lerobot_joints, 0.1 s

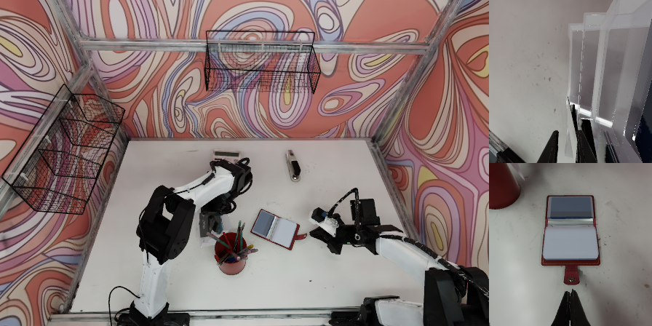R joints 4 74 29 -18 -40 -51, 250 -180 76, 32 66 -68, 90 -43 0, 0. L joints -33 119 92 -75 -27 -48, 329 176 82, 8 48 -87, 23 -86 -45, 19. Camera -115 59 891, 63 -2 -77, -1 -100 1
{"right_j1.pos": 3.9, "right_j2.pos": 73.7, "right_j3.pos": 29.5, "right_j4.pos": -18.1, "right_j5.pos": -39.7, "right_j6.pos": -50.7, "right_grip.pos": 0, "left_j1.pos": -33.4, "left_j2.pos": 118.9, "left_j3.pos": 91.9, "left_j4.pos": -75.3, "left_j5.pos": -26.5, "left_j6.pos": -48.0, "left_grip.pos": 20}

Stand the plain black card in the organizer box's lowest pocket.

{"right_j1.pos": 3.9, "right_j2.pos": 73.7, "right_j3.pos": 29.5, "right_j4.pos": -18.1, "right_j5.pos": -39.7, "right_j6.pos": -50.7, "right_grip.pos": 0, "left_j1.pos": -33.4, "left_j2.pos": 119.0, "left_j3.pos": 91.9, "left_j4.pos": -75.3, "left_j5.pos": -26.5, "left_j6.pos": -48.0, "left_grip.pos": 4}
